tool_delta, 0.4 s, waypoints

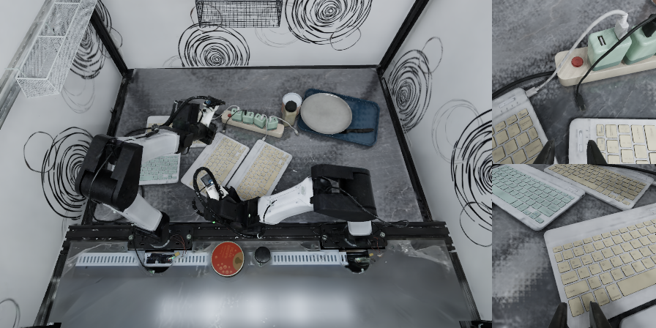R -119 793 302, -54 53 65, 77 0 64, 21. L -131 773 544, 34 70 63, 86 4 -51, 26. Camera 854, -1 89 45, 100 1 0

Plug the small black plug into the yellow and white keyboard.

R500500500500500500501 L493511545497502497499
